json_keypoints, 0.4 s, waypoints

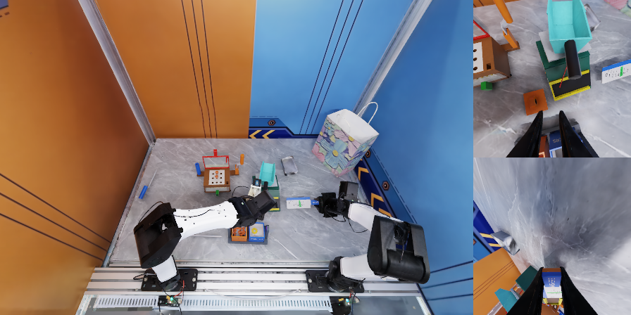R 311 -313 42, 54 26 -80, -82 -4 -57, 21. L 260 -13 121, 62 -17 -77, -26 -97 0, 23. Camera -124 54 879, 64 1 -76, 1 -100 0
{"right": {"points": [246.5, -344.2, 138.3, 328.2, -312.4, 53.8, 294.2, -314.2, 30.4]}, "left": {"points": [185.9, 7.8, 212.7, 254.7, -33.6, 121.0, 266.0, 8.3, 120.8]}}

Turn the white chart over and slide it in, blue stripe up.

{"right": {"points": [247.9, -326.1, 136.0, 320.5, -293.9, 45.5, 304.1, -294.9, 34.2]}, "left": {"points": [185.9, 7.7, 212.9, 254.8, -33.8, 121.2, 266.1, 8.2, 121.0]}}
